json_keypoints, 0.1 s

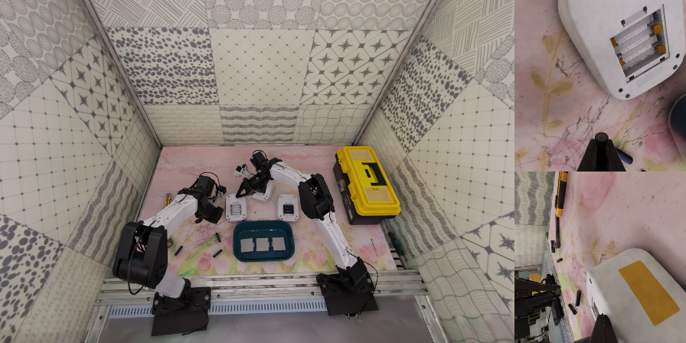R 391 87 64, -28 79 -55, 37 -44 -82, 0. L 288 184 71, 15 -22 -96, -53 -84 11, 9. Camera -110 63 902, 60 -7 -80, -9 -100 2
{"right": {"points": [424.2, -7.7, 129.6, 387.3, 91.4, 72.1, 394.6, 82.6, 55.7]}, "left": {"points": [269.7, 210.7, 186.2, 280.2, 171.9, 72.2, 295.7, 196.3, 69.1]}}

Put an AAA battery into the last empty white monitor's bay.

{"right": {"points": [424.2, -9.1, 123.4, 388.1, 88.8, 63.3, 395.3, 79.5, 47.2]}, "left": {"points": [285.4, 175.5, 195.6, 298.8, 127.5, 86.0, 316.5, 136.8, 85.9]}}
